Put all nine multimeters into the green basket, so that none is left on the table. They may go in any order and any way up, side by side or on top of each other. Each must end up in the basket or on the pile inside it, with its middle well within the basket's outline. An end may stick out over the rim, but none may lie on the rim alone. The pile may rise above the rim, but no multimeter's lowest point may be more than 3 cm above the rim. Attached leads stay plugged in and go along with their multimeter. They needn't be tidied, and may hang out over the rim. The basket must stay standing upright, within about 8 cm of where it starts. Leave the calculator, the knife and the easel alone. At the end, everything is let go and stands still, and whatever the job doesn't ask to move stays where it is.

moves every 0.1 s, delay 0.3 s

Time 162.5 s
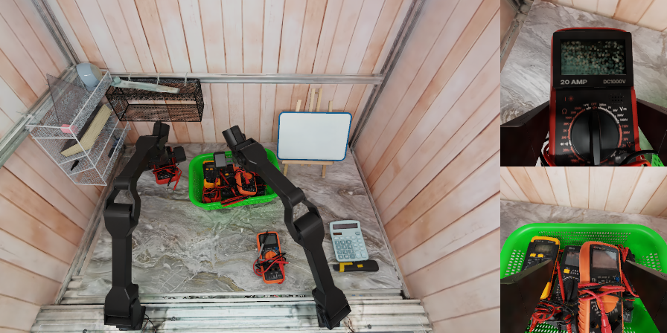C551 R490683404485576563598504519086 L410704416479589541593505537082

R505506488498501500500 L509489497
R504505488498501499500 L509490497500502499490
R504506487497500499500 L509490497500502499490
R505506487 L511491497501502498490
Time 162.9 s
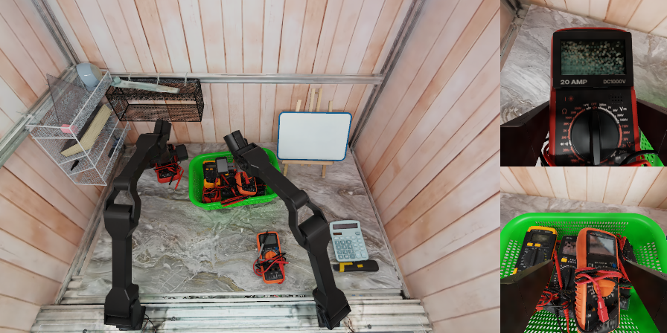C551 R492685399486578561598504519086 L413700415481589542594503535082

R505506487498501500500 L512492497501502498490
R504506488498501499500 L513496496500502498490
R505506488498501499500 L513496496500502498490
R505506488 L513497496499503498490
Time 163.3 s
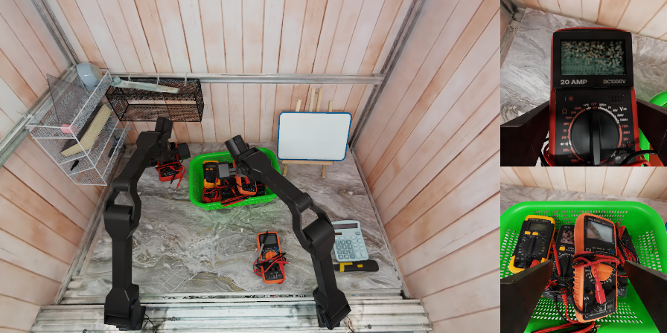C551 R494687394487580559598503518086 L417696414484589543595501532082

R505507488498500500500 L513498496499503498490
R504506488497500499500 L513497496
R505506487 L513498496500502499490
R505506487498501500500 L514498496500503498490
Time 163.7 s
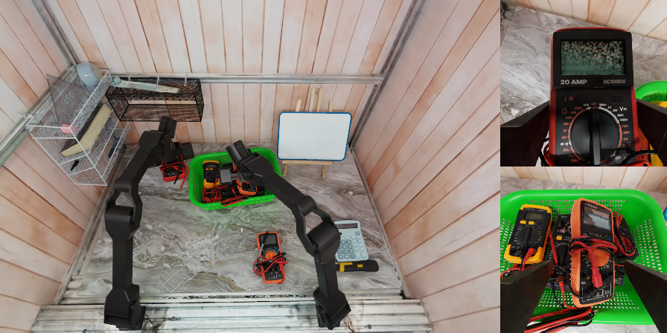C551 R496689389488581557598502517086 L422695412488589544596499529082

R505506488498501500500 L514497496500503498490
R505506488498501499500 L513498496500502498490
R505506488498500499500 L513497496500502498490
R505506488498500499500 L513498495500503499490
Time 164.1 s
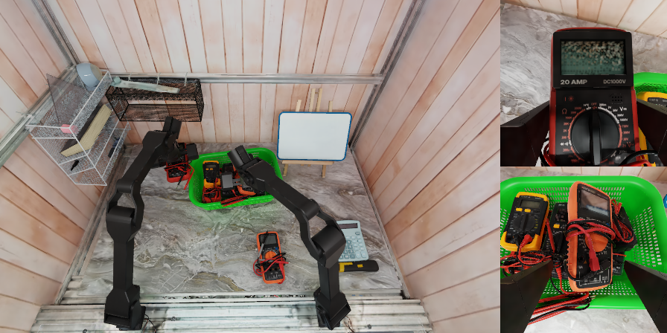C551 R498691384489583555599502517086 L428694410491589544597497526082

R505506487498501499500 L513497496500503499490
R504506487498501500500 L513498496500502498490
R504507488498501500500 L513497496500502498490
R505506488498500500500 L513498496500503498490
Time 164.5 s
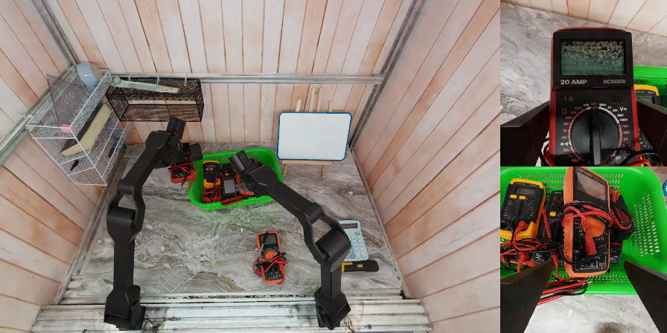C551 R501693378490585552599501516086 L434692409495590544597495522082

R505507488497500499500 L513497496500503498490
R505507488 L513498496
R504506488498501499500 L513498496500502499490
R505506487 L514497496500503499490
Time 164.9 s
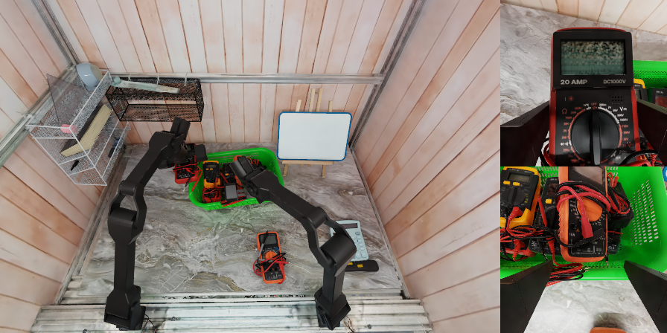C551 R503695373491586550599501515086 L439691407499590544598492518082

R505506488498501500500 L513498496500503498490
R506507488497501500500 L513497496500503498490
R505506488 L513498496
R505506487498500499500 L513497496500502498490
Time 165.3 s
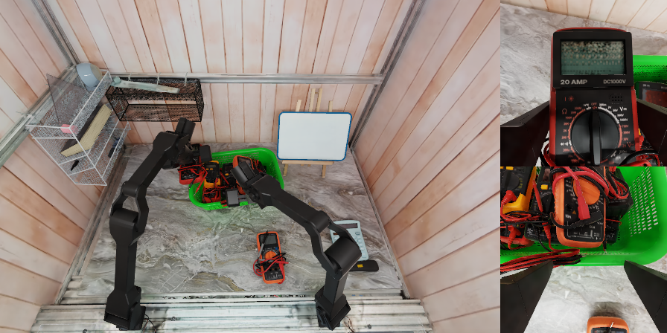C551 R504697368493587548599500515086 L445690405502590544598491515082

R504506487498500499500 L514497496500503498490
R504506488498500499500 L513498496500503498490
R505507488497501499500 L513498496500503499490
R505506487 L514498495499502498490
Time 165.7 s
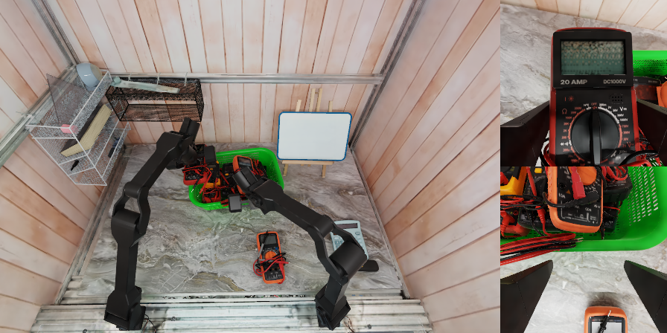C551 R507699363493589546599500514086 L450689404506590544599488512082

R505506487498501500500 L514497496500502498490
R505507487 L511498497
R505506488498500499500 L508499498500502499490
R505506488498500499500 L506499499
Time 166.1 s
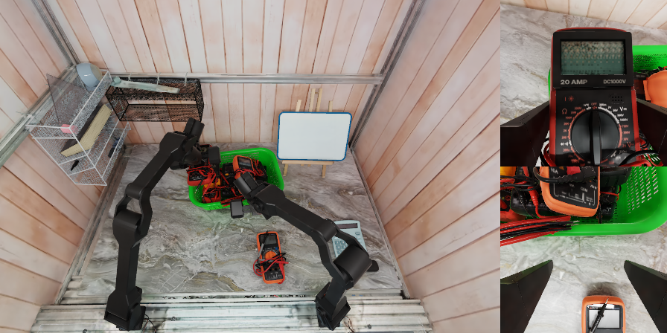C551 R509701358495590543599499513086 L455688402509589544599486509082

R505506488497501500500 L504499499
R504506487 L503500499
R505506488498501499500 L505499499500501499490
R505507487 L504499499
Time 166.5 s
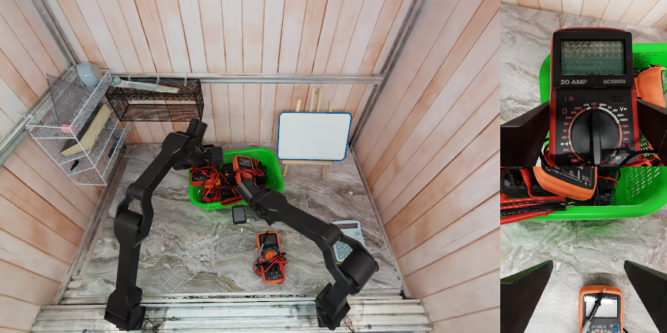C551 R511703354496591541599499513086 L458687402511589544599485507082

R505506488498500499500 L504500499
R505506488497500500500 L504500499500501500490
R504506488497501500500 L504499499
R503505492 L503500499
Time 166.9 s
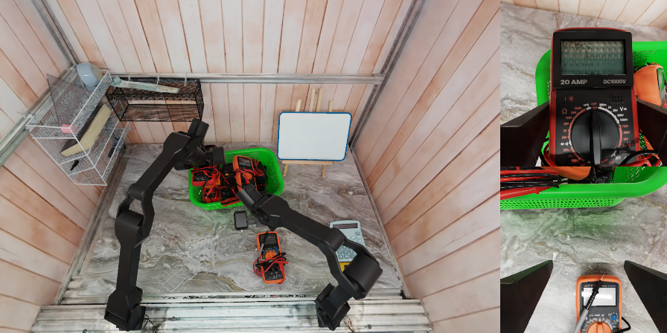C551 R513705349497592539599498512086 L459687401512589544599484506082

R502503493 L503500499
R503503492499500499500 L502500500499501499490
R504505492 L502500500
R503504493 L502500499
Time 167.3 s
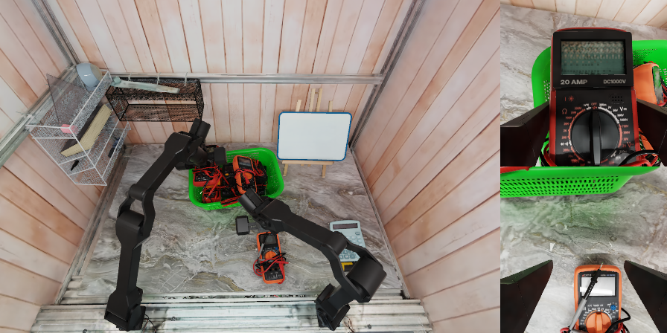C551 R514707345497593536599499511086 L461686401512589544599484505082

R503503493499500500500 L504500499
R501502495 L503500499
R501502497 L503499499500501500490
R502502497499501500500 L503500499
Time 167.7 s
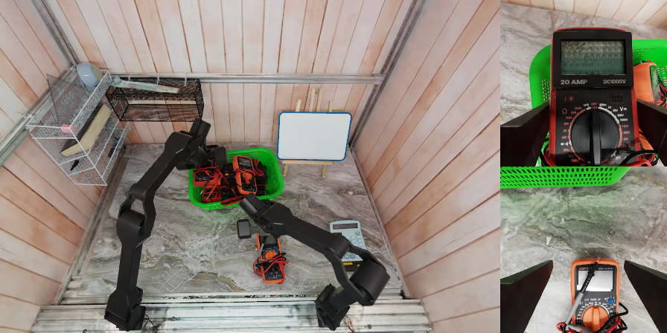C551 R515708342498593535599498512086 L462686400513589543599483504082

R502502496 L503499499
R501502496 L504500499500501499490
R501502496 L503500500
R501502496499500500500
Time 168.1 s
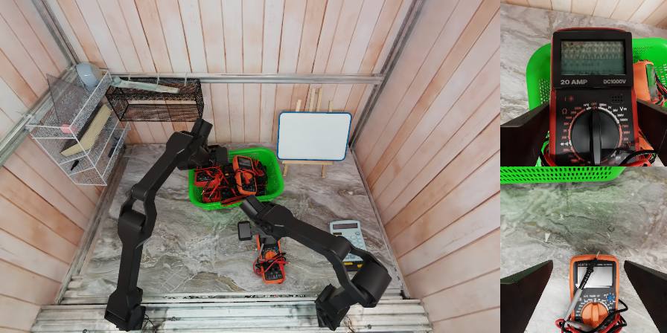C551 R516709341498594535599498511086 L463686400513589543599483504082

R501502496
R502502496
R502502496499501500500
R501502496
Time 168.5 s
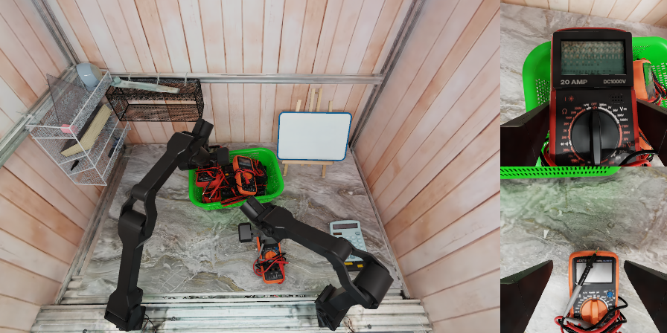C551 R516709340498594534599498511086 L464686400514589543598483503082

R501502496
R501502496
R501502496499500500500
R501503496
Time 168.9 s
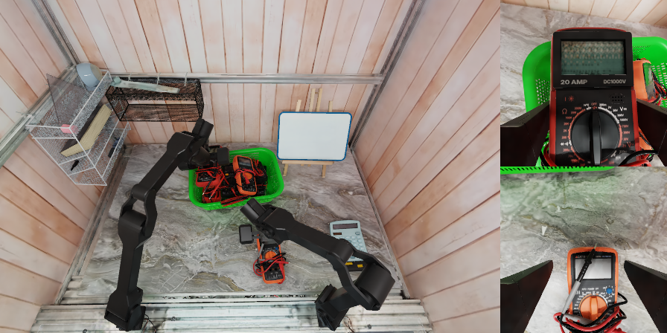C551 R517710338499594533599498510086 L464686400514589543598483503082

R502503496
R502502496
R501501497
hold
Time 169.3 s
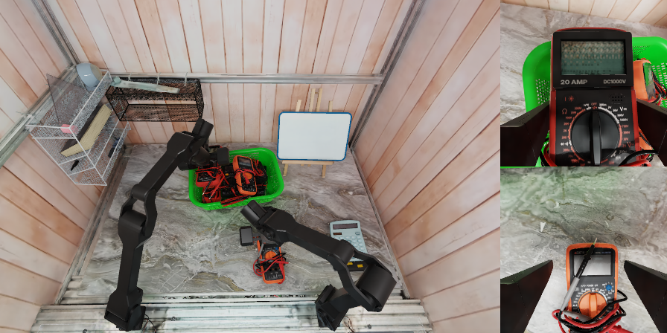C551 R518711337499595532599498510086 L464686400514589543598483503082

hold
hold
hold
hold
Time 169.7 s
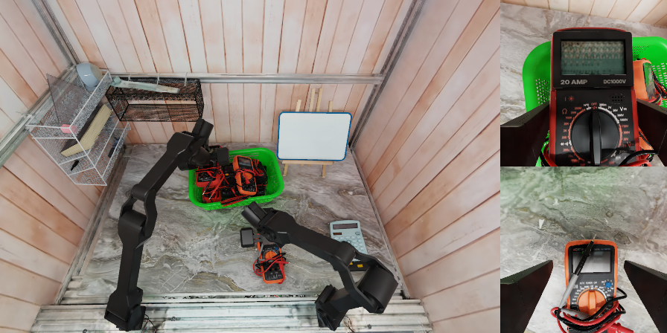C551 R518711336499595532599498510086 L464686400514589543598483503082

hold
R501505500 L500506500
R503510499 L500511500498500500490
R503508499 L500509500
R501507500 L501507500
R500508500 L501508500499501500490
R500509499 L500509500
R500507500 L500507500499500500490
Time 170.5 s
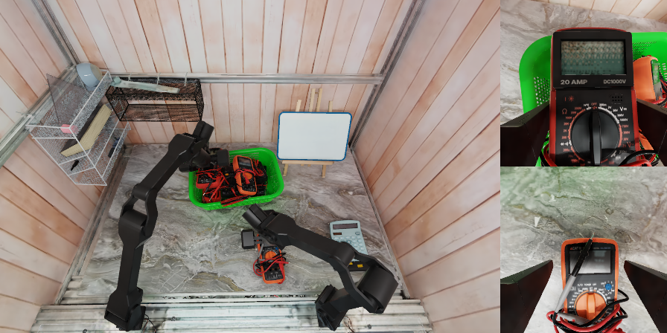C551 R519714335499595533599498510086 L464689400514590541598483503082

R500505500 L500507500
R500503500 L501505500499500500490
R500504500 L500505500
R500505499 L500503501
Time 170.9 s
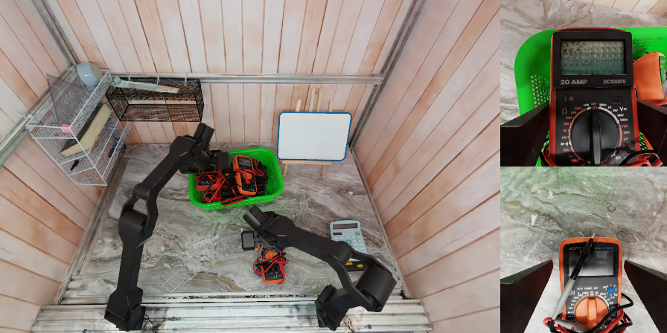C551 R519716335499595533599498510086 L464693399514591540599483503082

R500505500 L500505500499500499490
R500504500 L500505500
R500505499 L500505500
R500505499 L500504501499500500490
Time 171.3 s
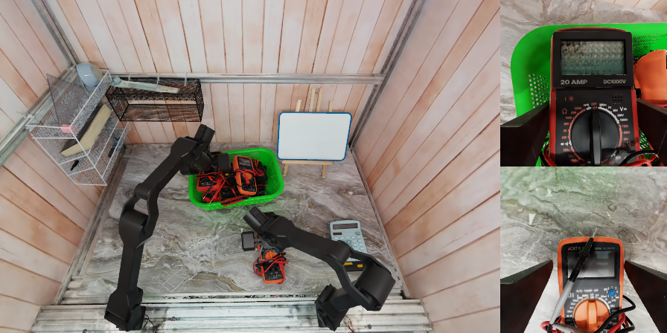C551 R519718335499595533599498510086 L464694399514591539599483503082

R500505500 L500504500
R500505500 L500504500
R500504500 L501505500499501500490
R501504499 L501504500
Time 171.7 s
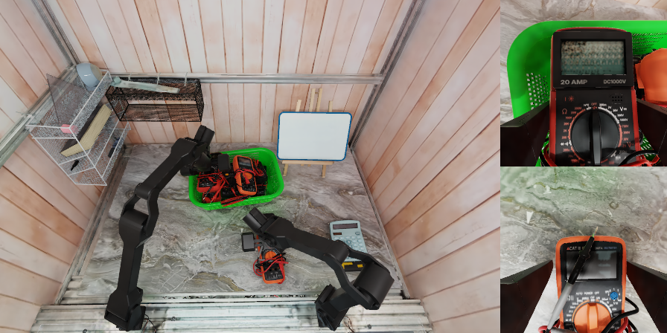C551 R519719335499595533599498510086 L464696399515591538598483503082

R500505500 L500503500
R500505500 L500504500
R500505500 L500505500
R500504500 L500506500499500500490
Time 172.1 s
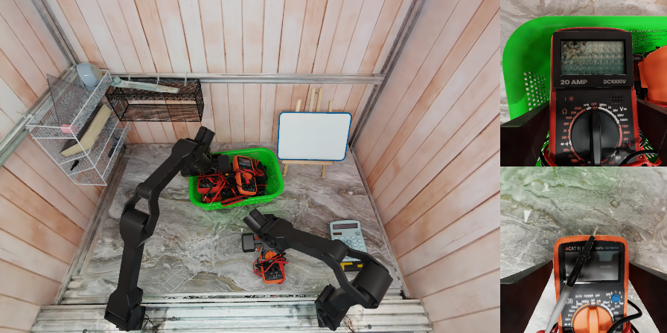C551 R519721335499595533599498510086 L464698399515592537598483503082

R500505500 L500507500
R500505500 L499507500498500500490
R500503500 L500507499
L499506500
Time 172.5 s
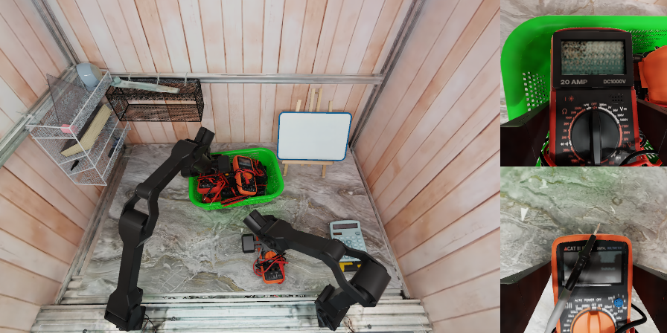C551 R519722335499595533599498510086 L464698399516592537598482503082

L499506500
L499506500
L500505499
L500506499
